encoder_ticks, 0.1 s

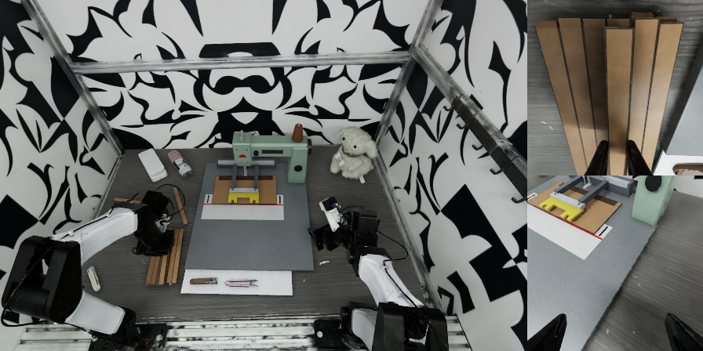R joints -8 61 22 -2 -29 -22, 295 -261 105, 71 39 -59, 48 -88 0, 89. L joints -11 87 50 -49 0 -14, 239 252 46, 2 -2 -100, 3 -100 2, 15. Camera -132 -77 875, 64 0 -77, -2 -100 -2
1953,2747,2294,2022,1713,1794,89,1923,3042,2614,1490,2049,1886,15

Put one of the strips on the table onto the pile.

1953,2747,2294,2022,1713,1794,90,1921,3069,2626,1494,2040,1877,11
